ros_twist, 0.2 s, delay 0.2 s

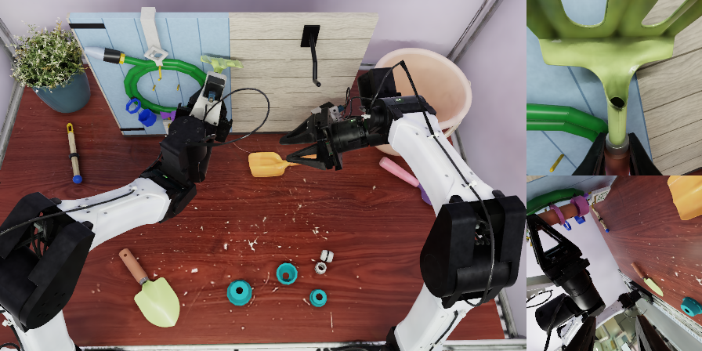R 374 -104 202, -1 90 -43, -44 -40 -81, 35. L 492 50 222, 98 -16 -6, -17 -95 -25, 21. Camera -7 -7 861, 44 -6 -90, -2 -100 5

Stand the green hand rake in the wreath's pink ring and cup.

right_twist: {linear: {x: 0.000, y: 0.000, z: 0.000}, angular: {x: 0.00, y: 0.00, z: 0.00}}
right_gripper: {position: 0.036}
left_twist: {linear: {x: 0.003, y: 0.004, z: -0.024}, angular: {x: 0.01, y: 0.01, z: 0.00}}
left_gripper: {position: 0.000}
